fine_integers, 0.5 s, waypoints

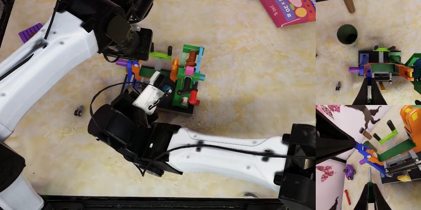R 287 87 145, 90 17 -40, -19 -68 -71, 11. L 374 75 197, 43 -10 -90, -21 -98 2, 7. Camera -2 12 712, 41 1 -91, 1 -100 -1
28740,8696,14542,-21139,7672,-12592,1115,37370,7528,19704,29842,-3039,6969,709

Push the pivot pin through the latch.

28725,8720,14526,-21148,7659,-12572,0,37096,7463,19797,29740,-3205,7473,0
